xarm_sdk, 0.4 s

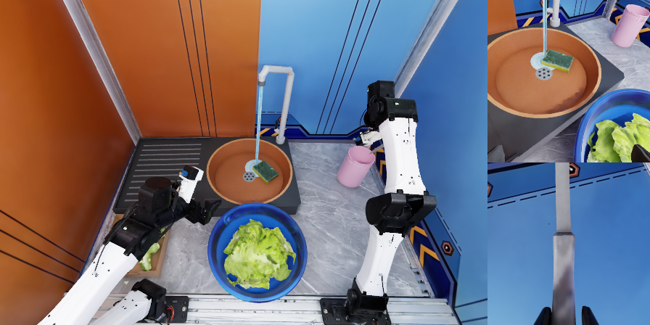R 446 -469 348, 29 -78 -55, 93 11 34, 23. L 258 149 261, 67 -58 -46, -59 -80 15, 94. Camera -121 31 860, 65 1 -76, 1 -100 0
right.set_servo_cartesian([446.0, -468.7, 348.4, 148.4, 49.7, 71.7])
right.set_gripper_position(207)
left.set_servo_cartesian([258.0, 149.3, 260.5, 162.1, -61.2, -20.7])
left.set_gripper_position(850)

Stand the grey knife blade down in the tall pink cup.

right.set_servo_cartesian([467.9, -457.8, 298.8, 153.9, 53.0, 76.2])
right.set_gripper_position(155)
left.set_servo_cartesian([258.0, 149.3, 260.7, 162.2, -61.3, -20.7])
